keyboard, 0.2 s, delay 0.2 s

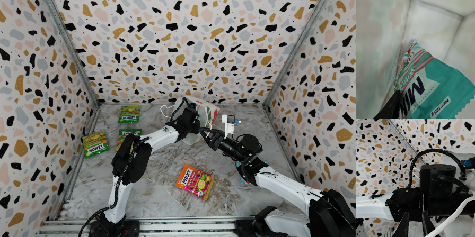R 109 585 432, -82 -10 57, 38 65 66, 19. L 101 760 605, 38 62 68, 92 -18 -35, 37. Camera 895, 1 76 64, 100 -2 0

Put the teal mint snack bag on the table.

R> x2 L> x5
